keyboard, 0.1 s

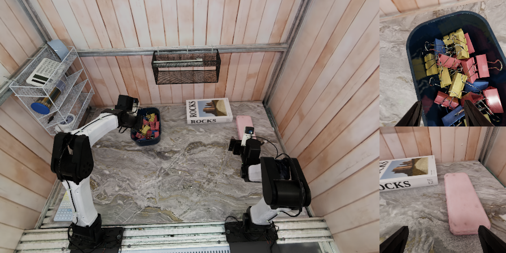R 248 760 540, 6 35 93, 100 4 -8, 89. L -295 745 643, 4 82 57, 99 5 -14, 51. Camera 857, -1 77 64, 100 2 0

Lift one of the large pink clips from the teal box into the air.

L> d3 f1 w1 k1 e1 x1
